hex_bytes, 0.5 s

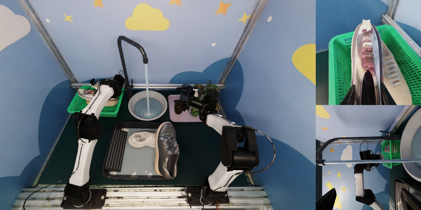R 121 534 510, -89 1 46, -1 100 -3, 96. L -374 623 582, -80 53 29, 35 1 94, 35. Camera 794, 1 77 64, 100 -2 0

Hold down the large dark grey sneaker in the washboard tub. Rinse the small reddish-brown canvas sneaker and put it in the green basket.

8008008008008008000037FF81482581C7F07EEFFF
